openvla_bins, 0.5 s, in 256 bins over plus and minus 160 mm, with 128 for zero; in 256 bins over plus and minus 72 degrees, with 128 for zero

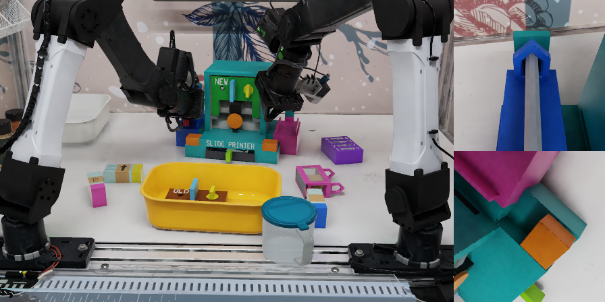R 91 -74 1127, -20 66 72, 33 74 -58, 0. L -89 -107 1260, 18 2 98, 98 8 -18, 34. Camera 467, 0 -93 -37

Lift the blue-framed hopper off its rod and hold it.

128 128 128 128 128 128 0 129 123 126 127 128 128 54
